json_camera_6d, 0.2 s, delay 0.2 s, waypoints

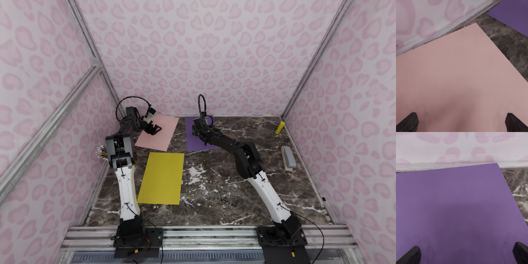R 36 -25 1073, 1 -23 97, 100 0 -1, 88. L -278 -43 1077, 51 -3 86, 75 50 -43, 87. Camera 847, 1 -65 -76
{"right": {"position": [0.036, -0.025, 1.073], "rotation": [-0.001, -0.972, -0.234, 1.000, 0.003, -0.014], "gripper": 0.088}, "left": {"position": [-0.278, -0.043, 1.077], "rotation": [0.416, -0.865, -0.280, 0.753, 0.500, -0.428], "gripper": 0.087}}

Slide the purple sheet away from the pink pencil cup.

{"right": {"position": [0.040, 0.018, 1.109], "rotation": [-0.024, -0.985, -0.169, 0.999, -0.018, -0.034], "gripper": 0.088}, "left": {"position": [-0.278, -0.043, 1.076], "rotation": [0.417, -0.864, -0.281, 0.752, 0.502, -0.427], "gripper": 0.089}}
